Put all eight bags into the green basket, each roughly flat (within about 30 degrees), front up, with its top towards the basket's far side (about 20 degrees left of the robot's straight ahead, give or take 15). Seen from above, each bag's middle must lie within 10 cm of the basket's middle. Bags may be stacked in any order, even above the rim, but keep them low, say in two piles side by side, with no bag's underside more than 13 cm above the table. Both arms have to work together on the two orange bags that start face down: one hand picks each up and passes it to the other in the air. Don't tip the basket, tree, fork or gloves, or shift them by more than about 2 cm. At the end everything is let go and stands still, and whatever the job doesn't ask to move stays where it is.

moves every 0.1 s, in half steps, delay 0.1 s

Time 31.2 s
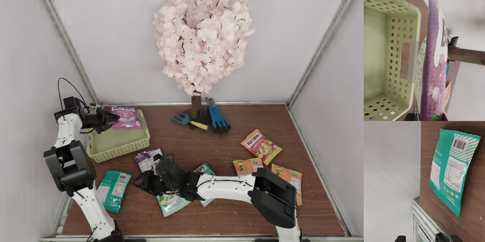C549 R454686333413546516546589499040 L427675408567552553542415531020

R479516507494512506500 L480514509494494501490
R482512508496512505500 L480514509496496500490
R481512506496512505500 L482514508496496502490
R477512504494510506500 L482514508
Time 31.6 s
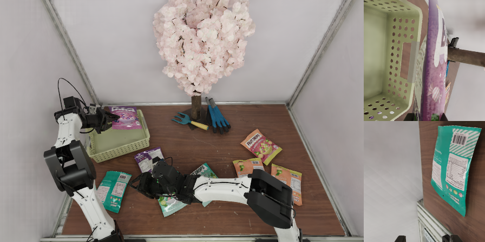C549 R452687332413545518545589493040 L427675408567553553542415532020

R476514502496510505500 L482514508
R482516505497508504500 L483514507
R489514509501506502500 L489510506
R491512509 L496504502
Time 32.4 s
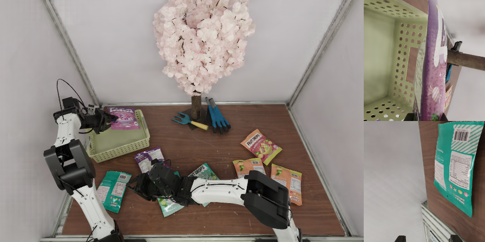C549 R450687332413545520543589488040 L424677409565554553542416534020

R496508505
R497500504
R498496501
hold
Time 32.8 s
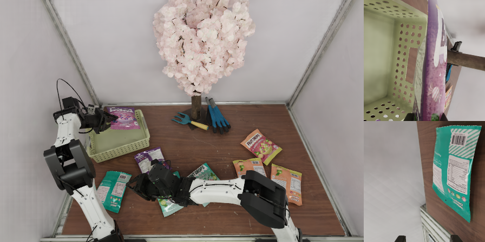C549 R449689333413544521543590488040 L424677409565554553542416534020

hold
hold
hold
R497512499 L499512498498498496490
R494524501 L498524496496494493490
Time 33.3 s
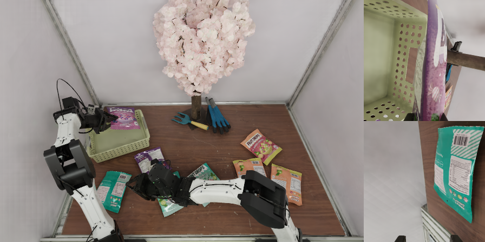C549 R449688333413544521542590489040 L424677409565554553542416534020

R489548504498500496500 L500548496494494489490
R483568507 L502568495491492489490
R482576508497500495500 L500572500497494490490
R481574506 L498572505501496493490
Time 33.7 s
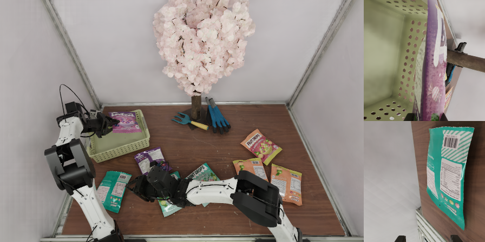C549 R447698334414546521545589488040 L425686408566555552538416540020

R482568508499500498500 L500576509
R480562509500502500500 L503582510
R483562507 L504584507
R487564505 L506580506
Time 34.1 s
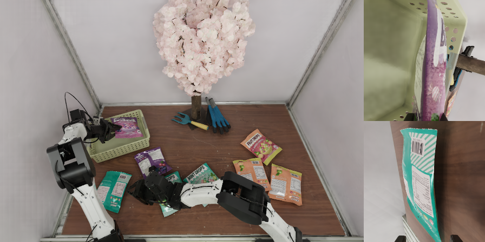C549 R444709335415548521547588488040 L425695408565554553537416540020

R489560501 L503566505
R489550501 L505554504
R485538501 L501536502502500499515
R484540500497500495500 L502526499500500500515
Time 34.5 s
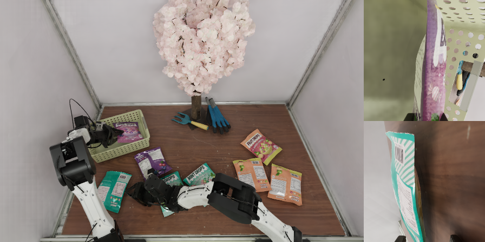C549 R441714336413544522543590489040 L424704409565554553537416540021

R480540502497500490500 L496526493491500512512
R478540501495500487500 L492532486482500521500
R476542502495500487500 L485538481470500533500
R476542502494500485500 L483542477465500540500
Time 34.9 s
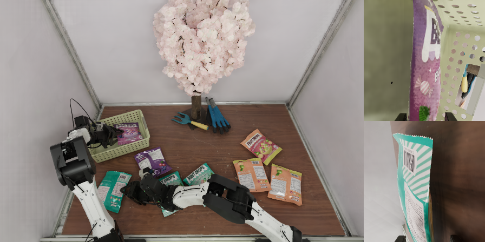C549 R435714338412542522541591490040 L423706409561560552542420543034

R478542501494500485500 L483548473461500542500
R478542501494500485500 L482556464458498539500
R482542501494500485500 L482546464464498529500
R487542501494500485500 L483530466470498521500
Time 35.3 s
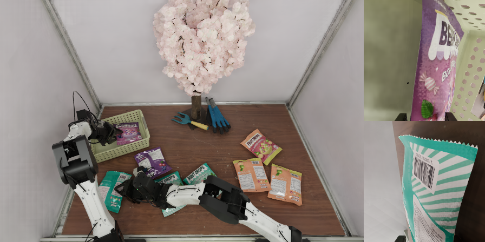C549 R428714339412542522541591490040 L420707408548576543555435552033

R499540498495500487500 L484494467478500514500
R507538496495500487500 L484464467484500509500
R512536493495500487500 L485444469487500505500
R512528493493500488460 L486428467490500503500
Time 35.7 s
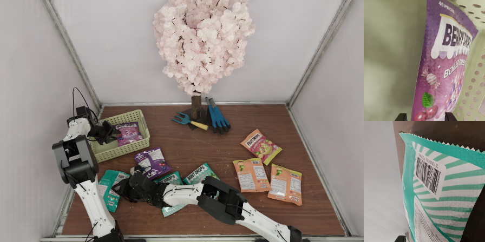C549 R426714340412543522541590490040 L419704407545580539558440555034

R512524493495500487460 L485416465490500503500
R511512494495500491482 L482408462493500504500
R509508495495500491484 L484424463493500504500
R509498495495500491484 L488430461492500502500
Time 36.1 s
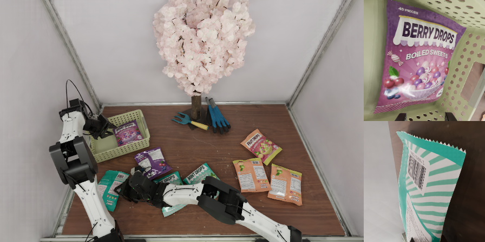C549 R427715340413545522543590489017 L416690406545581539559441555034

R509488495495500491484 L492436461489500501500
R509474495496500493490 L493454467491500500500
R511460494496500493490 L495478471491500500500
R511434494497500495490 L500506470488500500500
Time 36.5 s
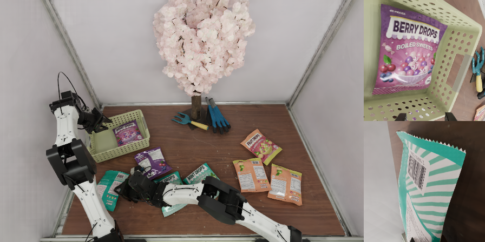C549 R427715340414546522544589489017 L415681405544581540559441554034

R509414495497500499490 L500510475488500500500
R505402497 L498510480491500500500
R501396497499500507490 L498510483492500502500
R497390499501500511490 L497508486494498501500
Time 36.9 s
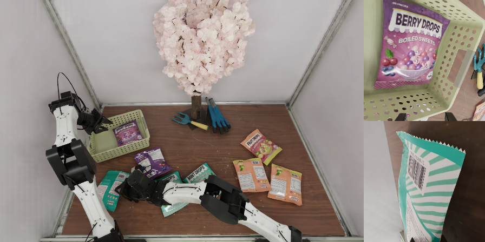C549 R429713339416551520549586487017 L415681403545581537559442556034

R494386501503500514490 L496508489
R492382502504500516490 L495506491
R490382503503500519490 L497498495
R490384503503500519490 L499494498
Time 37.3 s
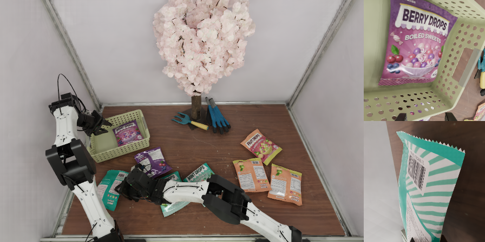C549 R429710339417552520550586487017 L415683401545582535559443558034

R490386503503500519490 L500494500
R492386502503500519490 L502494499
R492390502502500517490 L503494501
R492392502502500517490
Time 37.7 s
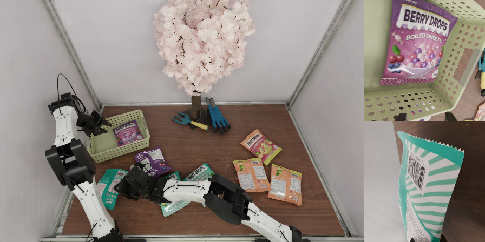C549 R429708339416551520549586487017 L415682401544583535559444558034

R492396502502500517490
R494402501502500517490
R494404501502500517490
R494404501502500517490
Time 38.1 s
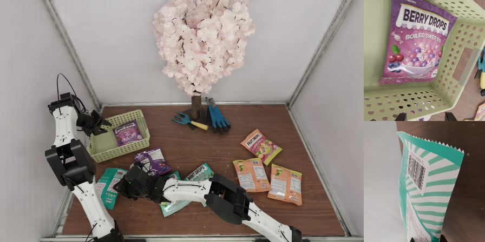C549 R429706339416551520549586487017 L415682401544582535559444558034

R492410502502500517490
R494430501503500514490
R496462500500500509490
R498496501
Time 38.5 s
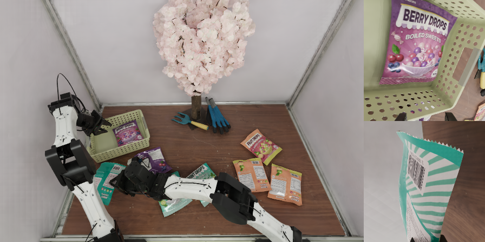C549 R428692339413544522542590489017 L415682401544582535559444558034

R498516501
R500520500
R500520500
R501520502
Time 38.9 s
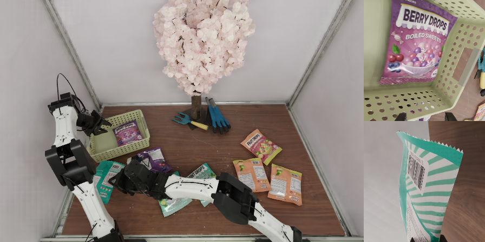C549 R428692339413543522542590489017 L415682401544582535559444558034

R499518503
R501520502
R500520500
R501520502
R501520502
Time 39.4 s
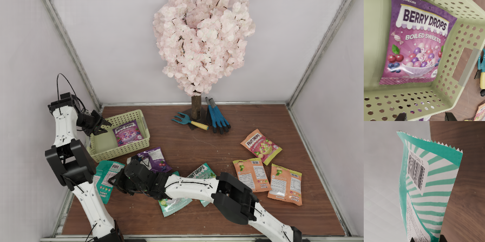C549 R428691339412543522541590489016 L415682401544582535559444558034

R501520502
R503520501
R503514501
R502506499
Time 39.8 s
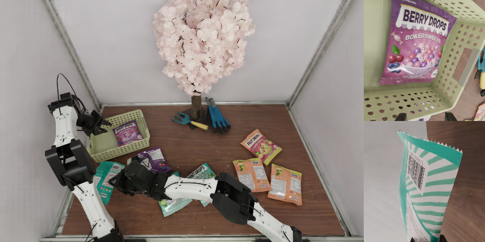C549 R428693339413544522542590489016 L415682401544582536559444558034

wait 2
R512498505507498496490
R520492512515494494490
R539480522529490491490
R552458528540484489490
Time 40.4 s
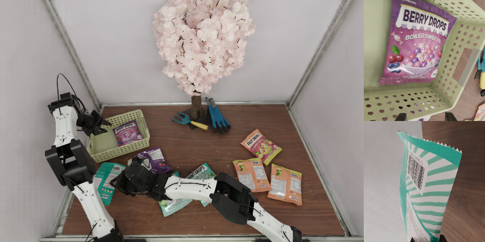C549 R429697339414546521545589491016 L415682401544582536559444558034

R562430539548480492490
R564394545555478497490
R562380541558476498490
R559386533560474497490
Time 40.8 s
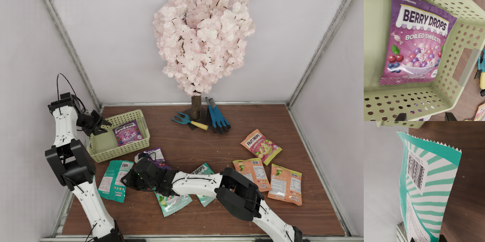C549 R440696346417550524554583514016 L415682401544582536559444558034

R559404529558474493490
R563422527557472491490
R567432530558474489490
R568432533558474489490
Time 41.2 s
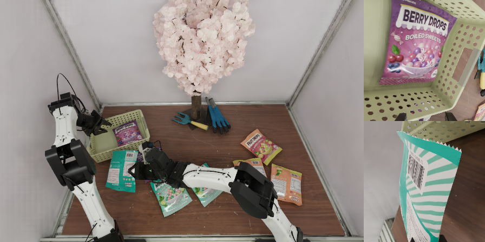C549 R448690351417549526555575536016 L415682401544582536559444558034

R567428531559472491490 L510496492497500495500
R567422530560472492490 L520492487494498489500
R567426530561470491490 L540486473487494480505
R566428528561470491490 L557478462479492470505
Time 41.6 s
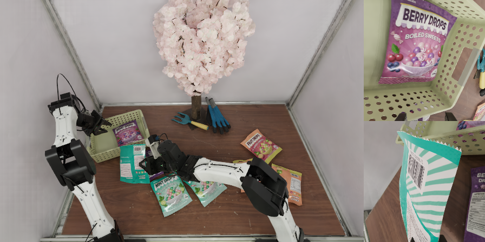C549 R459687357418549529556559559016 L415682401545582535558443559035

R564432529561470491490 L571472452475490463509
R566436528561470491490 L582468446473490460507
R565438526561470491490 L587468443472488458510
R565440526561470491490 L586468444470488457507
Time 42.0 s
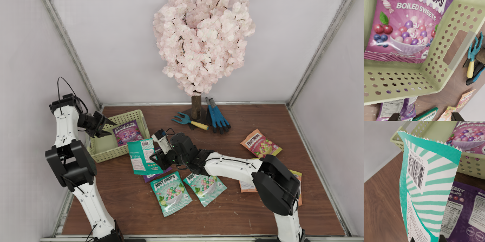C549 R471684365418548531550534579016 L424678395556577530545442568047

R564442524561470491490 L584468445470488457510
R564444524561470491490 L581468448470488457507
R564446524561470491490 L582470446470488457510
R563448523561470491490 L582468446470486457507
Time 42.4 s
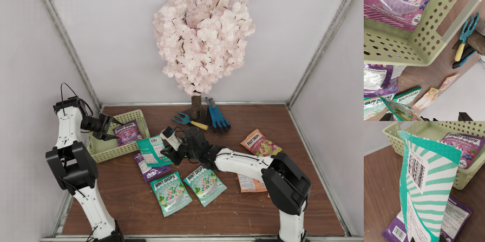C549 R480683370418547533544512589016 L434675390566571525532443576058

R563450523561468491490 L582466446469486456506
R562452521562468489490 L580464447470486455500
R554454516557470491490 L576464451471488456500
R544456510549472494490 L569468455473488460500
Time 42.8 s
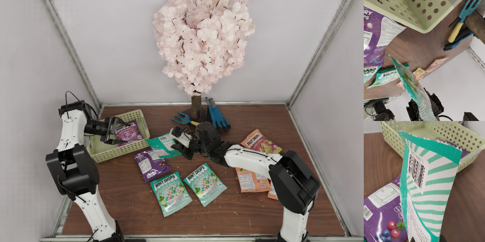C549 R491682377418545536533486593016 L444671383576561522517449584065

R530456501541476496490 L559472465477490467500
R517458493530480500490 L550476470482492471500
R508458486520486503490 L541480475484492475500
R505460484514488504490 L536484478486494478500
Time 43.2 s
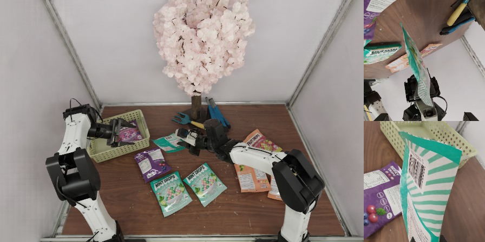C549 R496682380417543536524470592016 L452668378583552520507454589065

R505460484509492504490 L531486481487494480500
R506458485509494504490 L529486482488496482500
R507460487507494505490 L526488481489496483500
R507460487506494506490 L526488481489498483500
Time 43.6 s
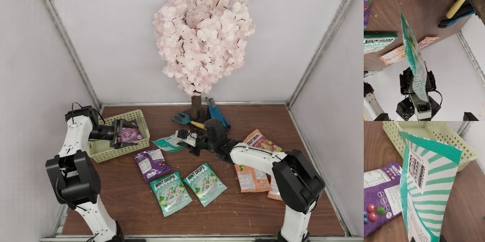C549 R496681380416542535522466592016 L456666377586547521501458591065

R504468491505496504490 L526490481489498483500
R503482494 L523492483490498485500
R503500496 L517494486491498489500
R501508497 L514494488492500490500
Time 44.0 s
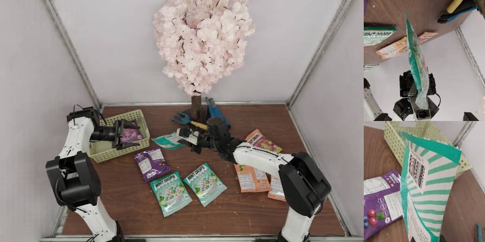C549 R496675379415539535521464591016 L457665376587545521499460592065

R502510499 L512494489493500492500
R500508500 L511496487493500492500
R500508500 L511496487493500492500
R500508500 L509496488494500494500
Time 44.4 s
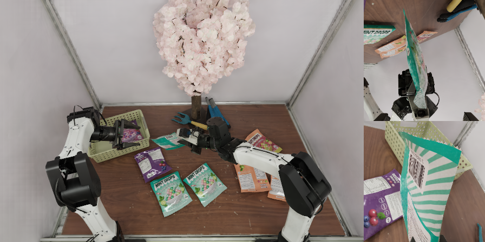C549 R496675378415539535521464591016 L458665375587544521498461592065

R500506500 L507498492
R501506502 L504498495
R500506500 L503500496
R501504502
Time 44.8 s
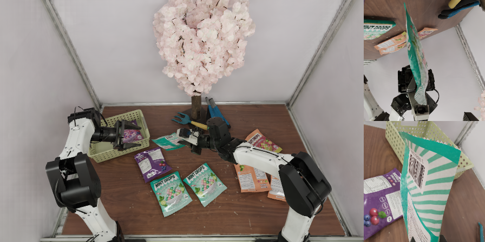C549 R496676378415539534521465591016 L459664374588542520497462593065

R499504503
R499504503
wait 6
L510508497499498498500
L520514496496494497500
L538522495495492496495
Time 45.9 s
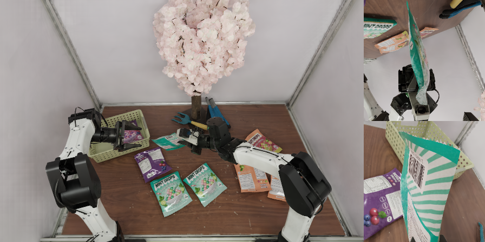C549 R496676378415539534521465591016 L460665373589542519496464593065

L550522504497488495495
L554522518500488496493
L551520534504490498495
L546518546506492499500
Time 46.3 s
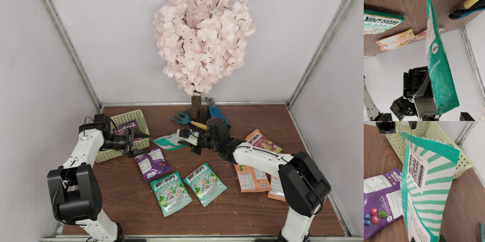C549 R496676378415540534520465591016 L470670369589541519493471595057

L542520548509492500500
L527516540508492502500
L513508536509492504500
L499498532509492504500
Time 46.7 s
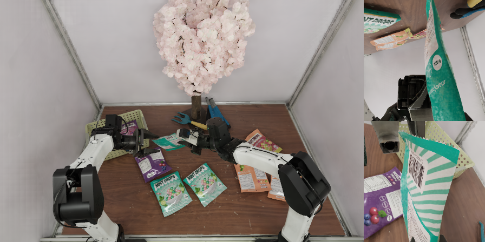C549 R496677378415540534521465591016 L477673372590540519492472596057

L496500525509494504500
L494502519507496505460
L495502516507496505460
L494504515507496505462
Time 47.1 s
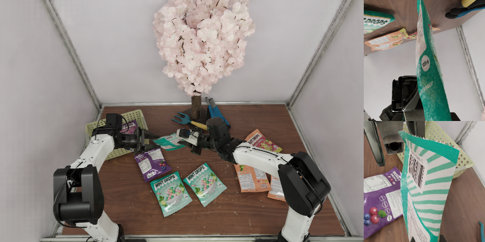C549 R496677378415540534520465592016 L477673374589539522490470595028

R500492504 L498504508505498504483
R500492504 L498504505502498504489
R500492504 L497504504502498504489
R500492504 L497504504500498504489
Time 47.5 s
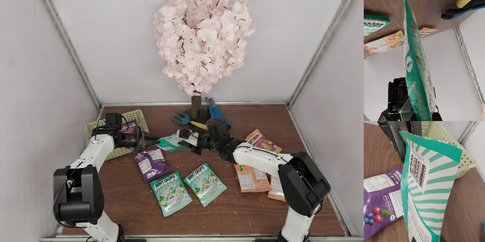C549 R496677378415541533519466592015 L477673375589539523490468594012

R500492504 L497504504
R499494503 L497504504
R499494503 L499504503
R499494503 L499504503
R499494503501500502526 L498504501
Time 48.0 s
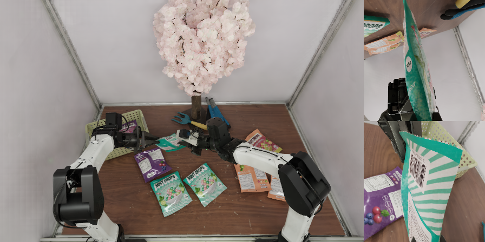C549 R496677378415540533519466592015 L477673375589540524490467594012

R499494503501500502526 L498504501
R499494503501500502521
R502508495 L503492501502504495490
R502514492494498497500 L504490500502504492490
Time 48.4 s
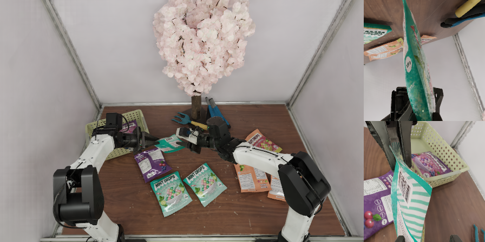C549 R496674379415537536522462590040 L476675375586544525489469594012

R502514492494498497500 L504488500502504492490
R512510489494498497500 L504488500502504492490
R521506484494498497500 L504490500502504492490
R542496477494498497500 L498484501504504495490
R562486468 L493480504505502497490
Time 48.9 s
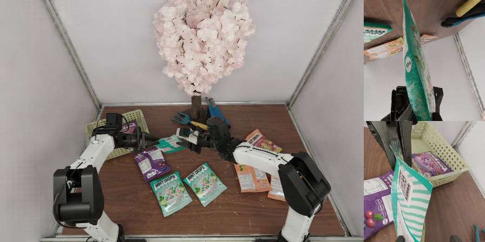C549 R496674379414538536521463590040 L476674375587543524489469594012

R571486463496502493500 L473462508514498508490
R564490458497504490500 L451446515519496517490
R547504456498502488500 L442442518521494522490
R547524456496510480500 L432440517523492529490
